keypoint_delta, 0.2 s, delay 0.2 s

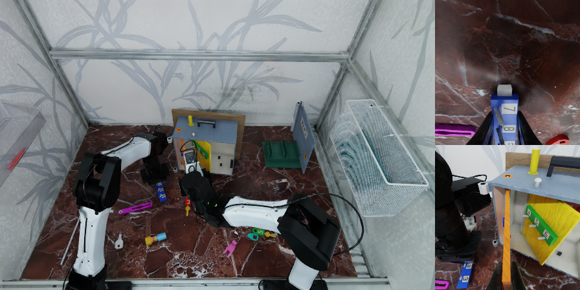R -81 704 494, -30 32 90, 95 0 32, 6. L -220 878 530, 4 99 -10, 92 0 39, 25. Camera 902, 1 76 65, 100 -2 0

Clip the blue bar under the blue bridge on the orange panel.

R500500500506500502494500498 L488470504543480543594494558
